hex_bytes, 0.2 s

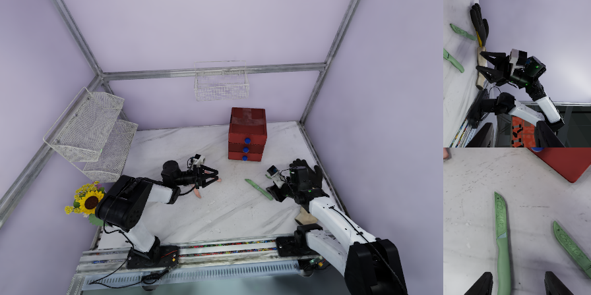R 223 769 385, -40 74 54, 77 -5 64, 47. L -40 665 386, 100 1 9, 0 -100 2, 38. Camera 847, -1 78 63, 100 2 0

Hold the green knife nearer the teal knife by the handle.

7C77F97DA82B7CC7C57D580080080080080080095D
